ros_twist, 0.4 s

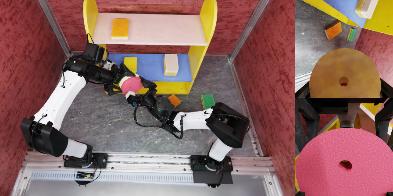R 286 70 260, 77 63 12, 33 -55 77, 81. L 274 107 293, 19 -74 -64, 32 -57 76, 90. Camera -191 22 923, 53 -1 -85, 2 -100 2

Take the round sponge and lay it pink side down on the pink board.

right_twist: {linear: {x: 0.000, y: -0.001, z: 0.000}, angular: {x: 0.00, y: 0.00, z: 0.00}}
right_gripper: {position: 0.079}
left_twist: {linear: {x: 0.001, y: 0.001, z: 0.000}, angular: {x: 0.00, y: 0.00, z: -0.02}}
left_gripper: {position: 0.080}
